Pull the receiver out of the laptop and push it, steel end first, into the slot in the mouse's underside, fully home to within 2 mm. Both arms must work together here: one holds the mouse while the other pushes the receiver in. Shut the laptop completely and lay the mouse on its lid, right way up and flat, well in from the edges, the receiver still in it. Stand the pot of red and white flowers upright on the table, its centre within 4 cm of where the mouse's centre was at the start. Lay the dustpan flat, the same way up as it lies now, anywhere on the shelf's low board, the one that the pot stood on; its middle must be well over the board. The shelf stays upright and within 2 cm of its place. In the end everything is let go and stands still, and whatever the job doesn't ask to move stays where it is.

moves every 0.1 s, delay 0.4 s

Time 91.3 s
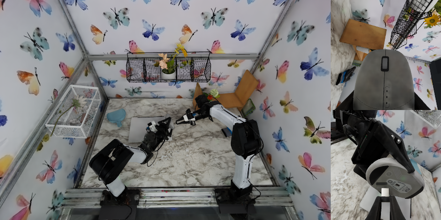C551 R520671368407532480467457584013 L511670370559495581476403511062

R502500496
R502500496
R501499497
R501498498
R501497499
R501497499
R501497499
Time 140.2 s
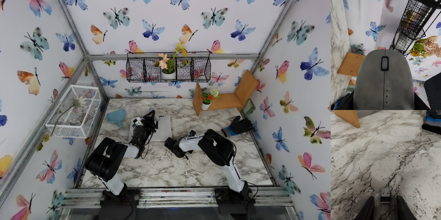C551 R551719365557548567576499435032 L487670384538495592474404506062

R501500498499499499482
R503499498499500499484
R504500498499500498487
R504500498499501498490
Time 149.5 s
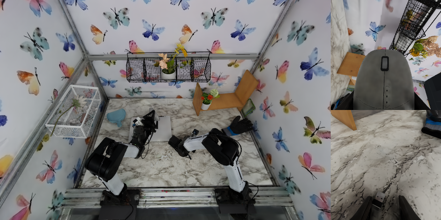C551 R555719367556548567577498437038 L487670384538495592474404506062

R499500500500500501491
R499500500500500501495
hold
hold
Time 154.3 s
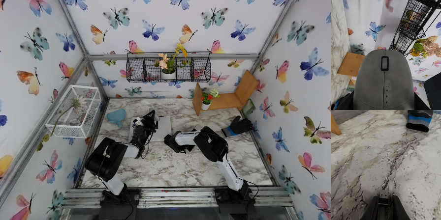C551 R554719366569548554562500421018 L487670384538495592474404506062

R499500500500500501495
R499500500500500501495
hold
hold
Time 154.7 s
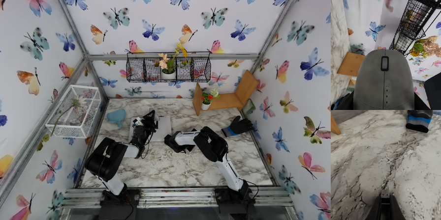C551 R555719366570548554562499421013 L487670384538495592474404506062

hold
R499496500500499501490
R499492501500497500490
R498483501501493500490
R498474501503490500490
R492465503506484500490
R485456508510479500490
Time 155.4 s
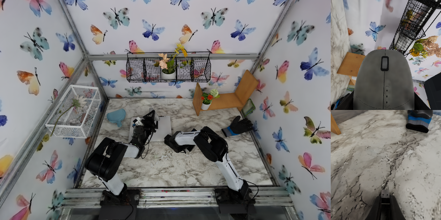C551 R555719366570548554562498421013 L487670384538495592474404506062

R477448513514474499490
R474442517517473499490
R473439520519472498490
R474437520520473498490
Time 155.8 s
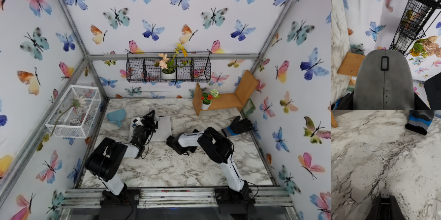C551 R557718363566551556568491428013 L487670384538495592474404506062

R475435519521474498490
R474433518521474499490
R475433516520475500490
R475434514519476501490
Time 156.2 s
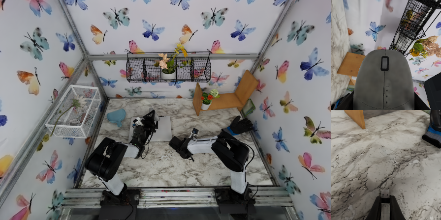C551 R552710362544551574588492453013 L487670384538495592474404506062

R479436516518476502490
R485440516518477502490
R492445518517477503490
R498447520517478504490
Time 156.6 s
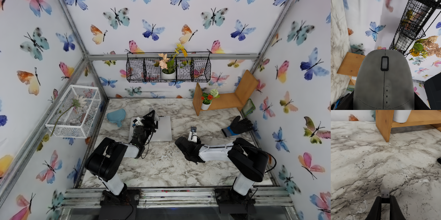C551 R548701363525545586597490478013 L487670384538495592474404506062

R499448521517477504490
R497447520517475505490
R496447519517474505490
R496447517517474505490
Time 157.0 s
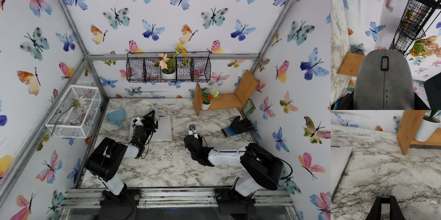C551 R545695366501542591599487505013 L487670384538495592474404506062

R496447516518474504490
R496448514518473504490
R496448514518472503490
R496447514518472503490
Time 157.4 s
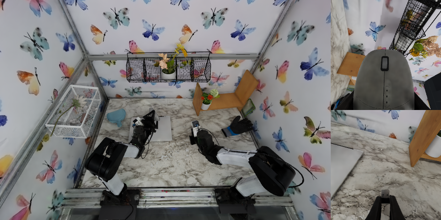C551 R547691370478540589595487529013 L487670384538495592474404506062

R495443515519472503490 L503500499
R495444515519472502490 L506500497500501500490
R496451513517472501490 L514500493500504500490
R497458511515472499490 L521500490500506500490
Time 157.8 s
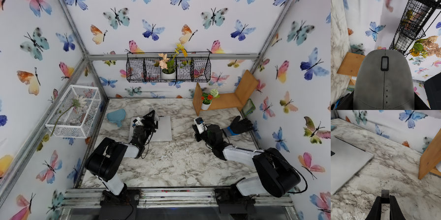C551 R549687374452537580582487555013 L487670384538495592474404506062

R494463507515473498490 L528500486500507500490
R490466504515473498490 L529500485500508500490
R484473499514473498490 L528500484500508500490
R481477497514474497490 L527500484500508500490
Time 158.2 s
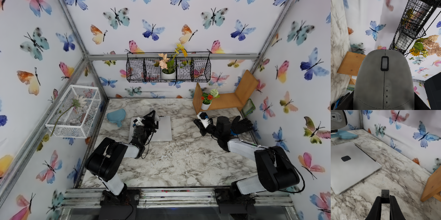C551 R549679379433530568567484573013 L488670383539495592474404506062

R479479495514475497490 L527500483500508500490
R480480495514476497490 L527500482500508500490
R480481495514476496490 L526499482500507500490
R479484495513475496490 L525499482500507500490
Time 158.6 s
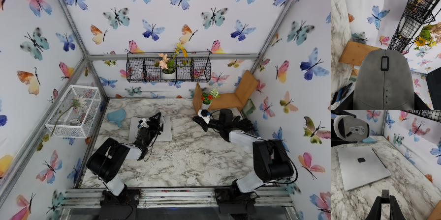C551 R546675379416527547543480588013 L497670379547495588475403508062

R477486493513474496490 L519499486500506500490
R476489491512474496490 L514499490500504500490
R477492488510475496490 L508499494
R479493486509477496490 L504499496
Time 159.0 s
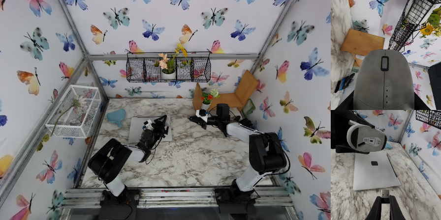C551 R541674378407526526518473594013 L506670373555495583476403510062

R486494486507484496490 L503499498
R489495485505489497490 L502499498
R491494486505492497490 L502499498
R490492491505494498490 L502499498
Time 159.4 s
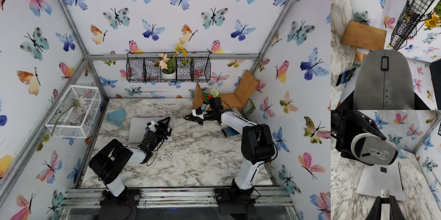C551 R533672378404527502492465593013 L510670371558495581476403511062

R489491494506495499490 L502499498
R490492496505496499490
R490491497505497499490
R490491498505497499490
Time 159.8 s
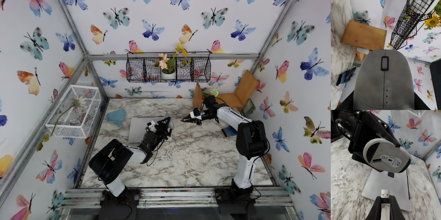C551 R530673374405529490480464591013 L510670370559495581477403511062

R492491499505498499490
R494490501505499499490
R496491503505500499490
R497491504505500499490
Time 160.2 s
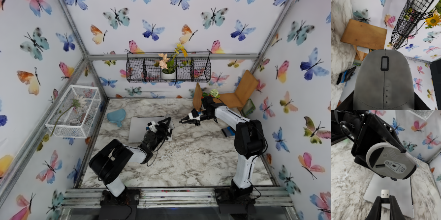C551 R527673371405529486476464590013 L511670370559495581477403512062

R497491504505500499490
R497490504505500499490
R497492503505500499490
R498496501503501499490
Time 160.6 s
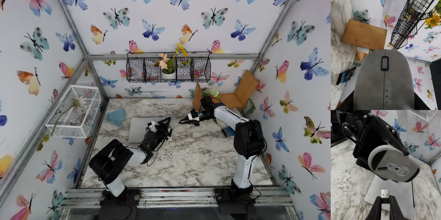C551 R526673370405529484474464589013 L511670370559495581477403512062

R500498501503501498490
R501498501503501499490
R501498501
R501497500
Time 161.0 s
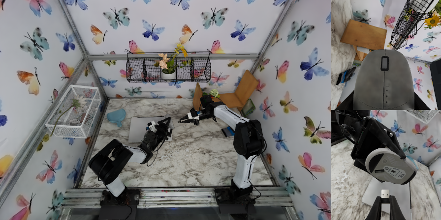C551 R525671371405528484474461588013 L511670370559495581477403511062

R501497500
R501497499
hold
hold
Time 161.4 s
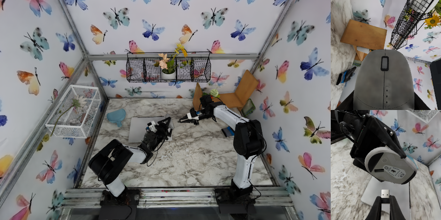C551 R525671372406530485474460588013 L511670370559495581477403512062

hold
hold
hold
hold
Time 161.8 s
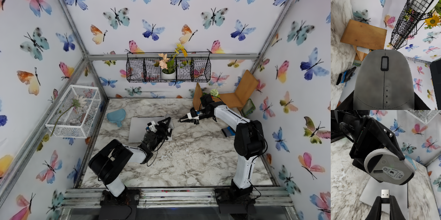C551 R525670372406530486474458587013 L511670370559495581477403512062

R499501499499499499490
R497501498
R493500495499497499490
R489500494500495499490
R489500494500495499490
R490501495501496499490
R492506496500497499490
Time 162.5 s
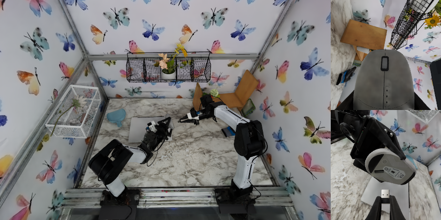C551 R525671371406530486474460588013 L511670370559495581477403512062

R492507496
R493507497
R493507497
R493506497
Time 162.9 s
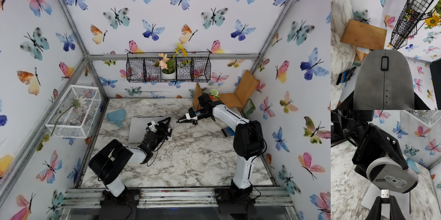C551 R523669369406530482470459586013 L511670370559495581477403512062

R494505498
R495502498
R497499500
hold
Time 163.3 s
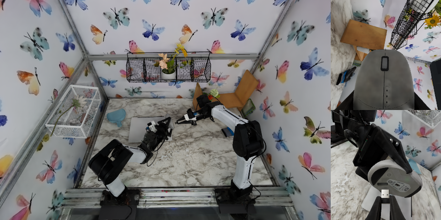C551 R521670368407531481469459586013 L511670370559495581477403512062

R499498500
R499498500
R499498500
R499498499
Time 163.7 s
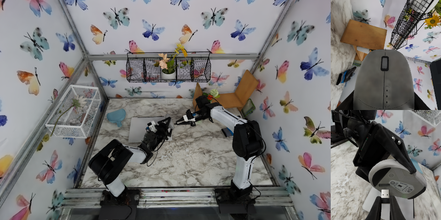C551 R520671367407531481469460586013 L511670370559495581477403512062

hold
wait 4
R499500500
R499500500500499500490
R498500499
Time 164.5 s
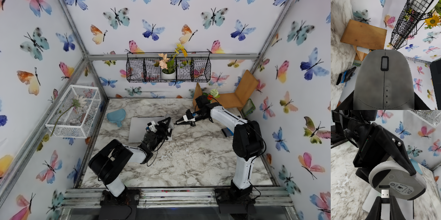C551 R519670367407531481469459586013 L511670370559495581477403512062

R497500498500498500490
R496501497
R496501497
R496503498
R497503499
R497504500
R497504499
R498504499
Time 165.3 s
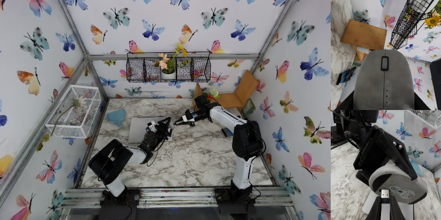C551 R518670366407531479467459585013 L511670370559495581477403512062

R499504499
R499504499
R499504499
R500504499
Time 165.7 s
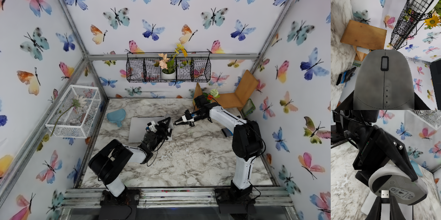C551 R518670366407531480467458585013 L511670370558495581476403511062

R500504499
R500503500
R500502500
hold
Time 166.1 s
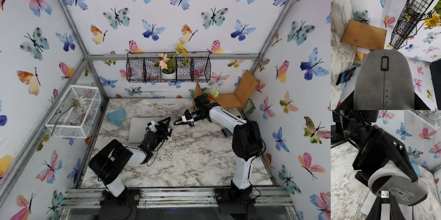C551 R517670366407532479467458585013 L511670370558495581476403511062

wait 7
R500501500499500498490
R500501500500501497490
R499501500502503493490
R498500500504505490490
R497500500505506487490
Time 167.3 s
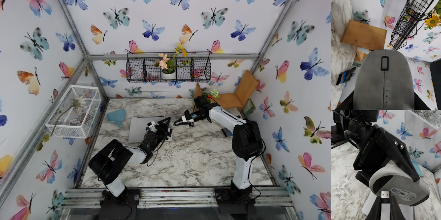C551 R517671366407531479467459585013 L511670370558495581477403512062

R497498500507507486490 L500497500
R498496501508507486490 L500496499
R499496501508507487490 L500496499
R500496501507506489490 L501496499
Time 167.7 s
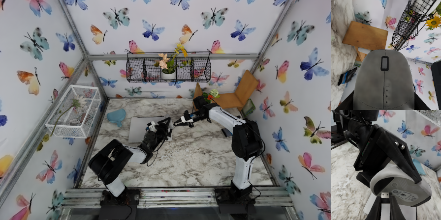C551 R517672365408534479466461586013 L511671370558497581477403513062

R500496501506505491490 L501496499
R500496501505504493490 L501496499
R500496500504503495490 L501496499
R501496500504502496490 L501496499
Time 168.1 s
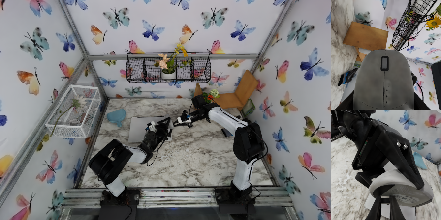C551 R516672365412544485466461586013 L510671370558497582478403513062

R501496500504502496490 L501496499
R501497500503502497490 L501496499
R501498501502501498490 L501498499
hold
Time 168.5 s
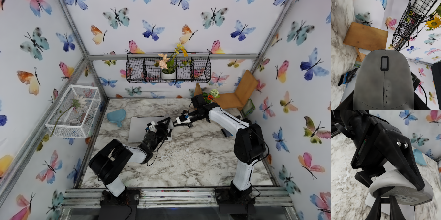C551 R515672365413548488466461586013 L510671370558497582478403512062

hold
hold
R500501501500500500515
R500500501500500500515
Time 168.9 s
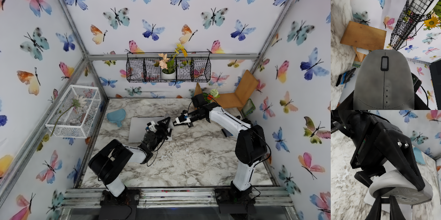C551 R515670365414550490467460585013 L510670370558495582476403511062

R500500501500500500513
L500503501
R499498500 L499505502
R499497499 L499505502
R499498500499498504500 L499505502
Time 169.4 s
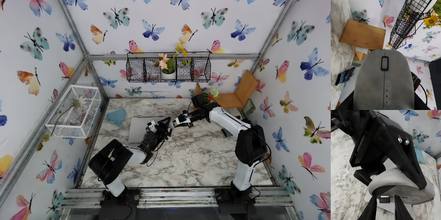C551 R516671365415552491467460585026 L511669370559494581476403510062

R499498500499497505500 L499505502
R500499500497496509500 L499505502
R501499501496494513500 L499505501
R501500501494492517500 L500505501
R500501500494490519500 L500505501
R500501500495491518500 L499504501
R500499500496492517500 L500503501
